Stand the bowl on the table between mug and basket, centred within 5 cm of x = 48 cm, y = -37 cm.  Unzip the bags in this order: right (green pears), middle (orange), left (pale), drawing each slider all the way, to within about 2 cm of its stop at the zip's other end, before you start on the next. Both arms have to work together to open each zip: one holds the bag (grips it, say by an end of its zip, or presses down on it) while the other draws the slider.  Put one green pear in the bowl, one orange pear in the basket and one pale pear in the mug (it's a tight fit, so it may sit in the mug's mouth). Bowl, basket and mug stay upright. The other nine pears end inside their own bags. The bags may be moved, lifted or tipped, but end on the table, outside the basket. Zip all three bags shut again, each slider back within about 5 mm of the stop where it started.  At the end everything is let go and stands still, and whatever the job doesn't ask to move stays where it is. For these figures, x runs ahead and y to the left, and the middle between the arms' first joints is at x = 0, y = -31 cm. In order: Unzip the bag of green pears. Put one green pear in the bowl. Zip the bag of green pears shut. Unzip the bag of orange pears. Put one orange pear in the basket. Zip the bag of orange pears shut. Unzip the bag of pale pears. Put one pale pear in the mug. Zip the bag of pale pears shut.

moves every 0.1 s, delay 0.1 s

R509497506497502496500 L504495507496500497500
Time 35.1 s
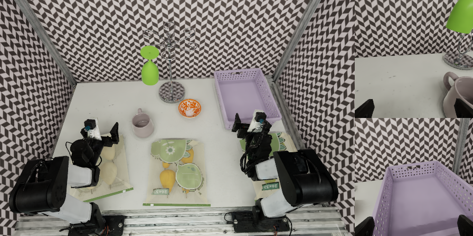C557 R572680372509508599599505491095 L420683368513509599599497487094

R519494512493504493500 L507490513492499494500
R541489517483506486500 L515484517481498489500
R559486519474508480500 L520483517472496485500
R567499504462506479500 L521500500459493486500
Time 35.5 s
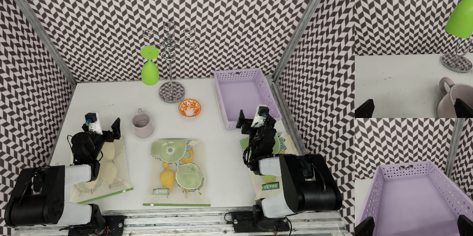C557 R580676377516513598599496485095 L423677372515514598599490486094

R564521488450504482500 L518525482449491488500
R554543464441500490500 L512547460441489493500
R545550447437497496500 L506553445439488497500
R530549430438494505500 L501547436441488502500
